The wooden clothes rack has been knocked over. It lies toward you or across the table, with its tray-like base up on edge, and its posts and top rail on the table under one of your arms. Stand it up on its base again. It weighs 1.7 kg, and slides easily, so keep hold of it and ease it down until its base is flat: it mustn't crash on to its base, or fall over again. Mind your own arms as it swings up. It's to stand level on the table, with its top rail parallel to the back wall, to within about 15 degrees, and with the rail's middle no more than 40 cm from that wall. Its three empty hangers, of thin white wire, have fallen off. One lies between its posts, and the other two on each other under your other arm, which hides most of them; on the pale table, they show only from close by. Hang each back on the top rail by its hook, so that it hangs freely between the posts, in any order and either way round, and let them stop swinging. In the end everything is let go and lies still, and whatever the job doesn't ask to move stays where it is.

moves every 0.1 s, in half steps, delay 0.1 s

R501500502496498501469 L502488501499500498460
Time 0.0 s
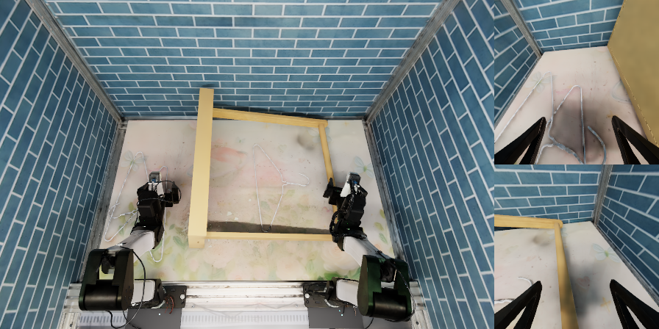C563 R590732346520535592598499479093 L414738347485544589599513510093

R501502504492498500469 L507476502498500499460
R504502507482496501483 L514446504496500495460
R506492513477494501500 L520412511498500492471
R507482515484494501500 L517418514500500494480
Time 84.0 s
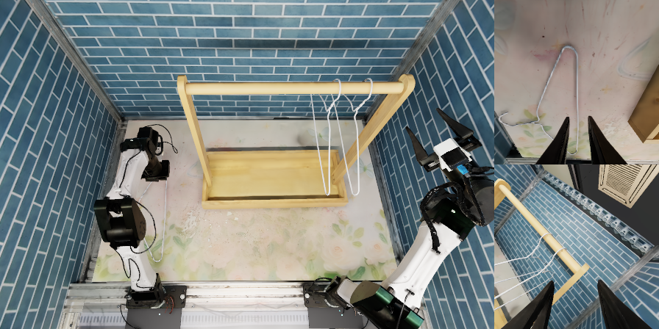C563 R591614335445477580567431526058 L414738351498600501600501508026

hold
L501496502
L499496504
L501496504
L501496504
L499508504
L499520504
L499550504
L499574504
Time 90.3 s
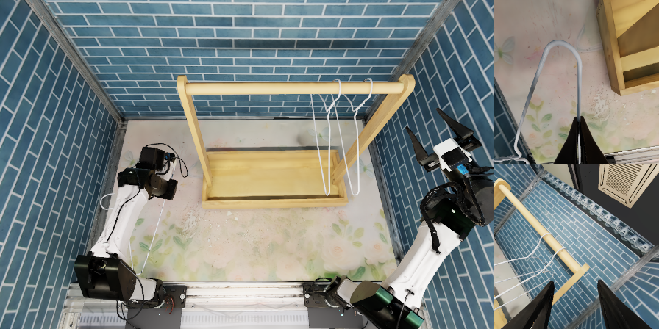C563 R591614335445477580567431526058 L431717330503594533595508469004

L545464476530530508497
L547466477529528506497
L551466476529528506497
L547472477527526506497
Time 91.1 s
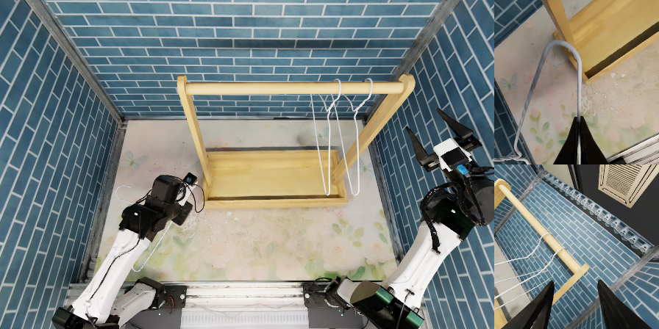C563 R591614335445477580567431526058 L447708317514585551581519445004

L559466482532526503497
L554472486530522501497
L558466484532522501497
L562464485534522500497
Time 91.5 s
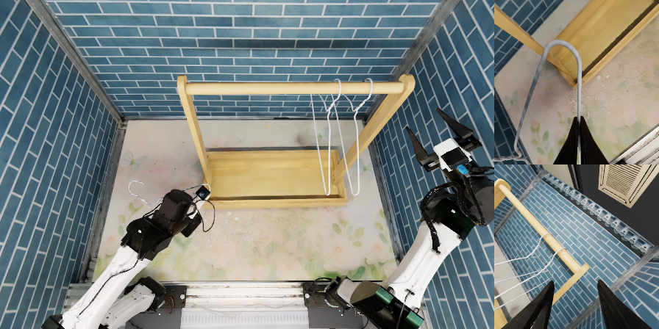C563 R591614335445477580567431526058 L456704311522579557572526436004

L557468489531520499497
L561466488530522497497
L565464486532522496497
L560464490532520496497
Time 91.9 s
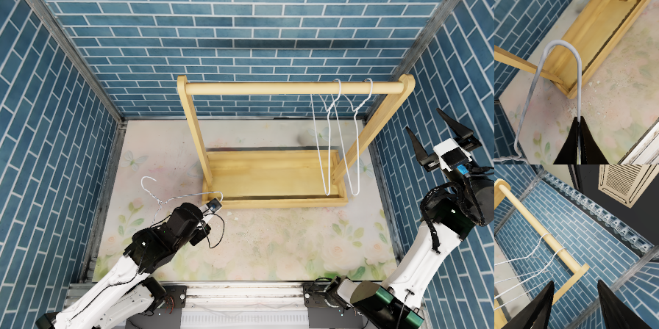C563 R591614335445477580567431526058 L466701306531573561562533429004

L567464488534522494497
L570460489534522494497
L565460493532520494497
L572458490534522494497
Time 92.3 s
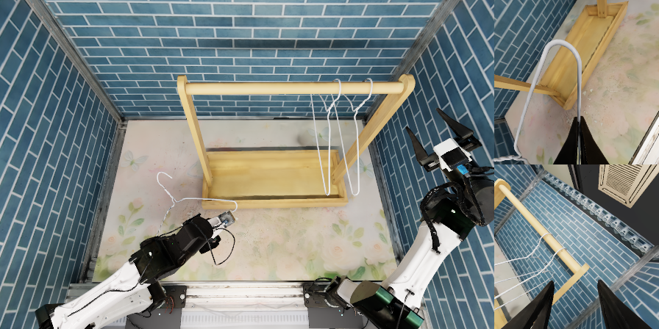C563 R591614335445477580567431526058 L477698300541566563551541424004

L577458491536522493497
L572464495531520493497
L579464497533524492497
L584460500536526493497
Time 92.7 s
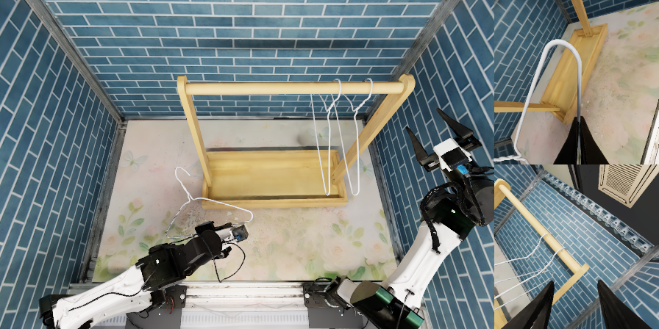C563 R591614335445477580567431526058 L486694296551558564541549423004

L573464501531522493497
L584460502533526492497
L588454509534528489497
L576458510531524491497
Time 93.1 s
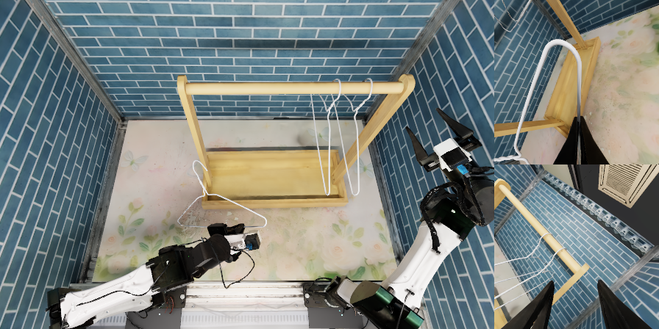C563 R591614335445477580567431526058 L497692296559550563529560425004

L582452515532530488497
L590442521535536485497
L598438535541542483497
L601434549543544483497
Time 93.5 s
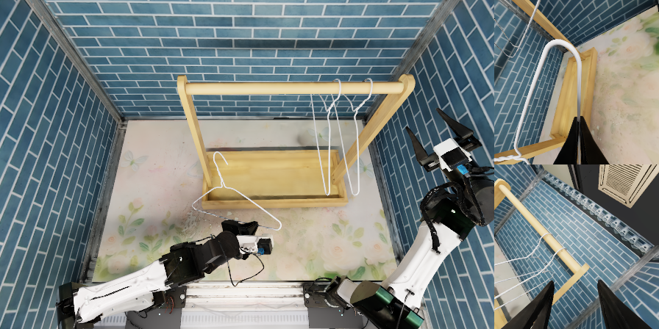C563 R591614335445477580567431526058 L508692299568544558516568429004

L593426559547546482497
L591418564550548478497
L569422542542538479497
L563428541542538479497
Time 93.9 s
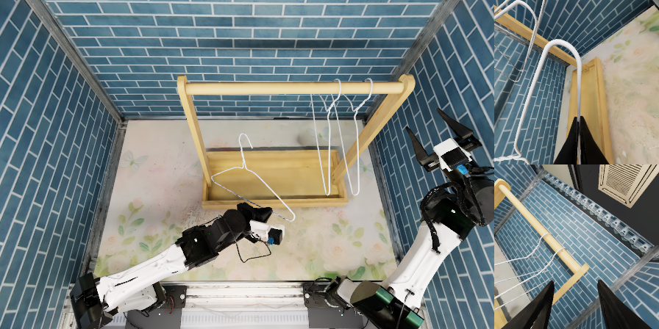C563 R591614335445477580567431526058 L516689310577536552507577437004

L559430549542540481497
L551436545536534481497
L547444557538534482497
L546446555543538483497
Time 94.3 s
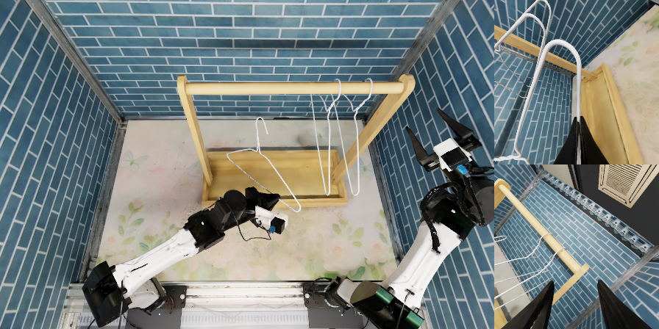C563 R591614335445477580567431526058 L521687318585529545501584445004

L543444543538534482497
L535448554541534483497
L534450557545538482497
L533450546541534483497
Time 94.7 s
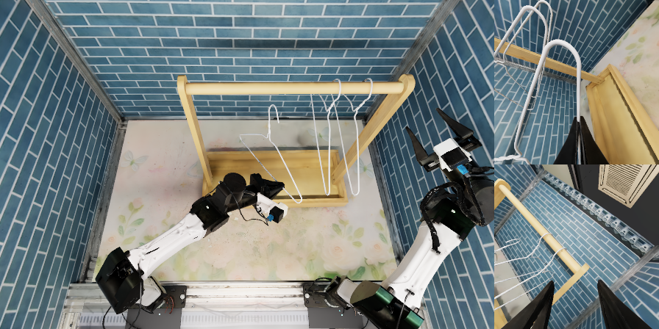C563 R591614335445477580567431526058 L525685328592521535496590456004

L525460555543534483497
L525466555543536485497
L524462543539532484497
L515470548540530486497
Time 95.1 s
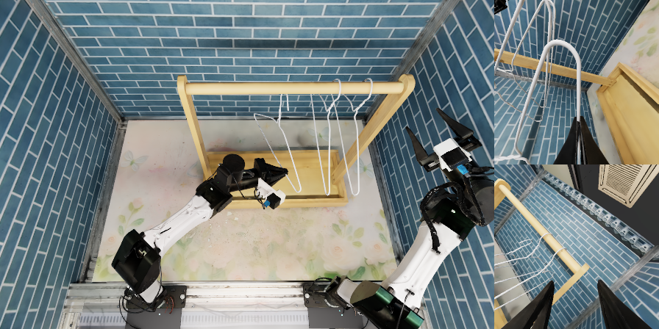C563 R591614335445477580567431526058 L527685340596512524495595471004

L514474538540530486497
L515472541540530486497
L511480528532524488497
L509484522528520489497
